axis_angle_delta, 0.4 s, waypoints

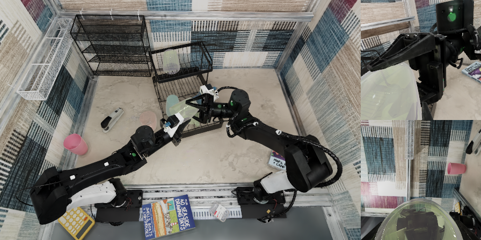R 277 -4 284, 11 99 2, 3 2 -100, 73. L 224 6 277, 59 -80 0, -79 -59 -17, 6. Camera -156 28 920, 51 0 -86, -2 -100 -2

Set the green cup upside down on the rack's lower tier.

right position: 0.6 0.0 0.2; rotation: 0.09 -0.28 -0.96 1.3; gripper: 3.3
left position: 0.0 0.0 0.1; rotation: 0.36 -0.86 -0.37 0.7; gripper: 3.6
